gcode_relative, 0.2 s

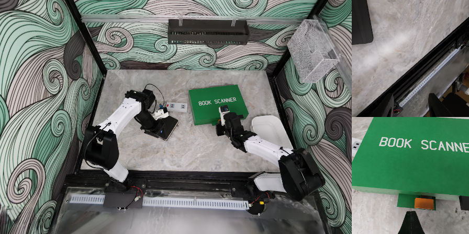R 324 -164 86, 73 18 -66, 25 -97 1, 0. L 204 137 152, -30 -49 -82, -34 -75 57, 45. Camera -159 45 956, 50 3 -86, 3 -100 -1

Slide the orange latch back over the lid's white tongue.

T1 G91 G1 X-23.4 Y-6.4 Z25.0 A-0.2 B-0.2 C-0.2 S22.0
T2 G91 G1 X0.0 Y0.0 Z0.0 A0.0 B0.0 C0.0 S45.4
